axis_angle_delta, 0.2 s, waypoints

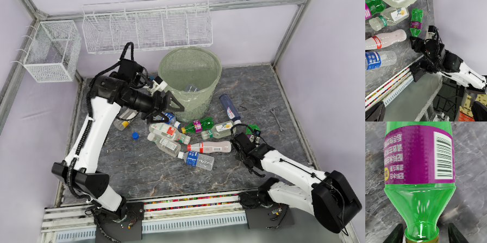R 193 -272 30, 39 -24 -89, -47 -88 3, 51. L 250 47 347, -11 -81 -58, -13 -57 81, 92. Camera -110 32 940, 48 -2 -87, -9 -100 -2

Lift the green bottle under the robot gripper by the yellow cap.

right position: 0.7 0.7 -0.2; rotation: 0.65 -0.38 0.65 2.9; gripper: 3.9
left position: 0.0 0.0 0.0
